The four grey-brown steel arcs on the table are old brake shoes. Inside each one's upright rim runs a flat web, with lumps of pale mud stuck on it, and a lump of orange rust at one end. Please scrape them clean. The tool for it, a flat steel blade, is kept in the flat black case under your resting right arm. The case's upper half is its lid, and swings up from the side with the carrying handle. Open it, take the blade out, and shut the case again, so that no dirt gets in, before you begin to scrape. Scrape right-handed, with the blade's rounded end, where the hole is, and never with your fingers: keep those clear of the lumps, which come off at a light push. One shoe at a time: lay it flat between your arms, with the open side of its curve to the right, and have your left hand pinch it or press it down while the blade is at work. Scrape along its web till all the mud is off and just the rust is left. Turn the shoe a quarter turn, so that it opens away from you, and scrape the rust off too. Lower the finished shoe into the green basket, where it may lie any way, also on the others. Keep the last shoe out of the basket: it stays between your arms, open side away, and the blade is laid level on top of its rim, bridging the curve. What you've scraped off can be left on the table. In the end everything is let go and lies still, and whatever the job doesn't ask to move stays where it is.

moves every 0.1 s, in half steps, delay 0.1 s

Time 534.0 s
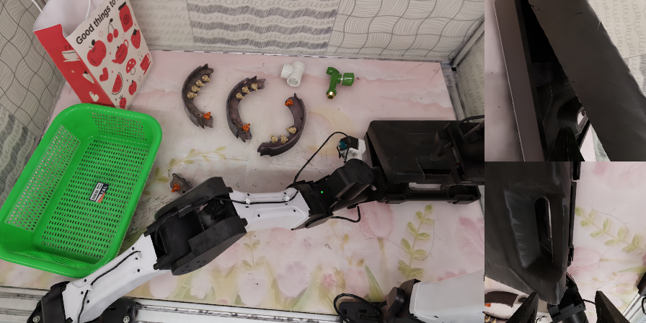C563 R587641312491599505503505400058 L576669322585535539544412483000

R496444563619506485514 L492528497497498508500
R496442565621506483517 L492528497497498508500
R498438564623506483510 L492528497497498508500
R503464552609508484509 L492528497497498508500
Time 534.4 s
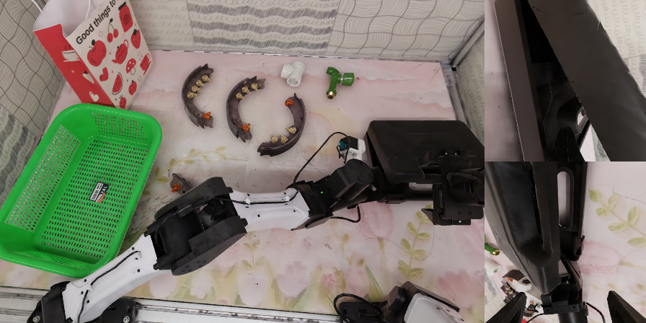C563 R581644306490593537500537407080 L576669322585535539544412483000

R505486536593510485500 L492528497495500509500
R516468545573508485500 L492526497495500509500
R526436560561506482500 L492526497495500509500
R537408575554506479500 L492526497495500509500
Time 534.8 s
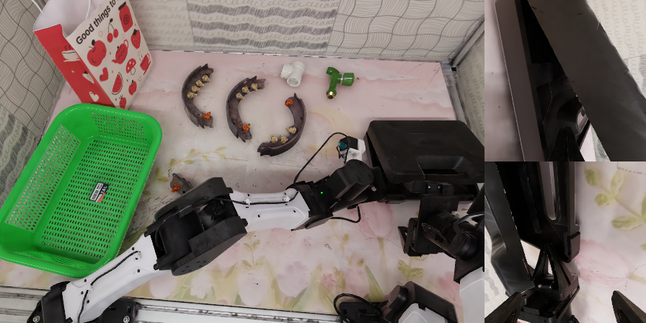C563 R575656301491578561496561421088 L576669322585535539544412483000

R539410569548506479500 L494526497497500508500
R536418559543506482500 L494524497497500508500
R533420555541506482500 L494526497497500508500
R531424551539504482500 L494526497497500508500
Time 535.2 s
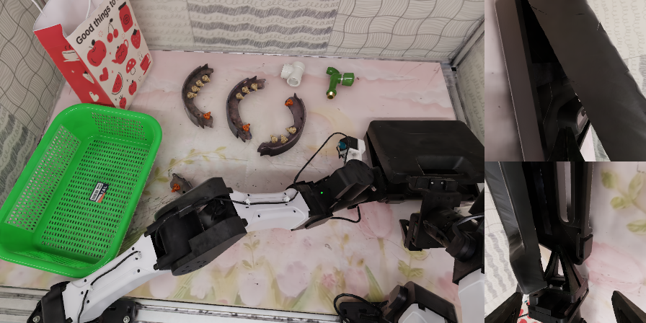C563 R576653304492574567496567426088 L576669322585535539544412483000

R529432548535504483500 L494524497497500508500
R526442542529502483500 L494524497497500508500
R521454534523500486500 L494526497497500508500
R517466527517500488500 L494524497497500508500
